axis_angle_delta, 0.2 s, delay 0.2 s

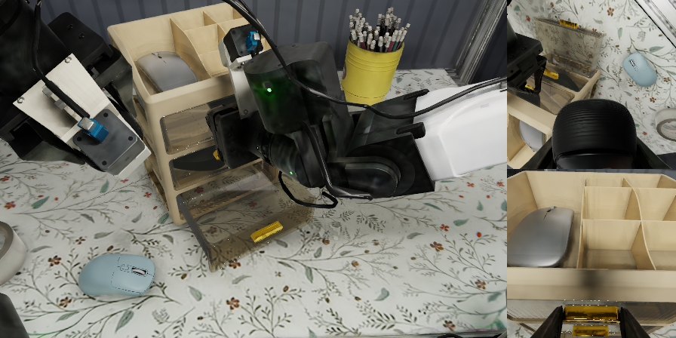R 266 43 208, 83 45 -32, 48 -88 1, 50. L 144 166 279, 30 -23 -93, -61 70 -37, 60. Camera -133 30 497, 71 -3 -70, -4 -100 1

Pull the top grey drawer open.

right position: -1.7 -1.9 -0.6; rotation: -0.39 0.22 -0.89 2.6; gripper: 4.5
left position: 0.0 0.0 0.0; gripper: 4.9
